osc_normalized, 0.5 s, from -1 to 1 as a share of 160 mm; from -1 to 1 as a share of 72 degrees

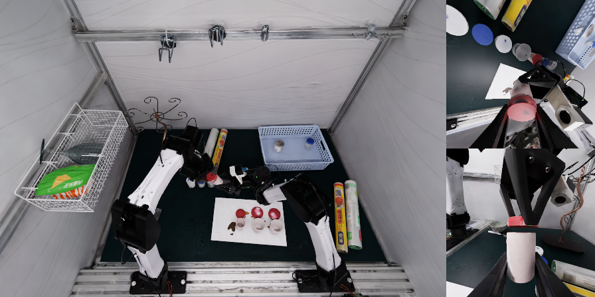R 341 87 144, -7 99 10, 100 7 7, 36. L 338 114 199, 8 -45 -89, 41 -80 45, 41. Camera -83 62 905, 62 0 -78, -1 -100 -1

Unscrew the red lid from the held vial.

[0.000, 0.000, 0.000, 0.000, 0.000, 0.000, 0.52, -0.017, 0.067, 0.109, 0.005, -0.004, -0.012, 0.28]
